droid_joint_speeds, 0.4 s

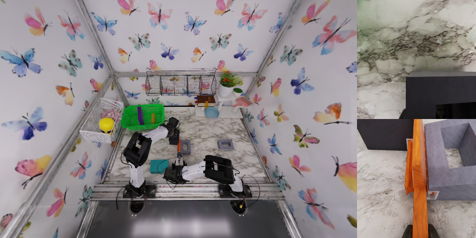R joints 81 122 66 -20 58 73, 202 49 17, 85 -1 -52, -2 -100 0, 12. L joints -30 110 74 -30 -13 -24, 400 116 68, 47 -2 -88, -6 -100 -1, 20. Camera -124 59 888, 64 0 -77, 0 -100 0

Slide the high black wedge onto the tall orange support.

[-0.18, 0.01, -0.01, 0.25, -0.05, -0.28, 0.93, 0.00, 0.00, 0.01, 0.00, -0.01, -0.04, 0.84]
